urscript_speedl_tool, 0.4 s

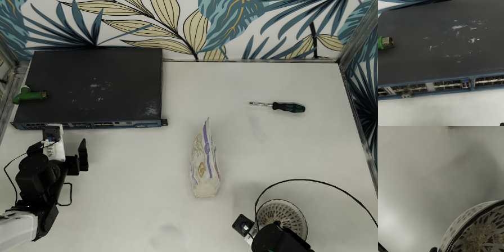R 164 685 80, -15 90 41, 62 -24 75, 7. L -337 727 341, -7 37 92, 99 15 2, 93. Camera 818, 0 88 47, 100 0 0

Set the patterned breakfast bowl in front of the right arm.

speedl(in_tool([0.032, 0.162, 0.187, -0.40, -0.26, 0.96]), a=5) # right
rq_move(255) # right
speedl(in_tool([0.000, 0.000, 0.000, 0.00, 0.00, 0.00]), a=5) # left
rq_move(0) # left
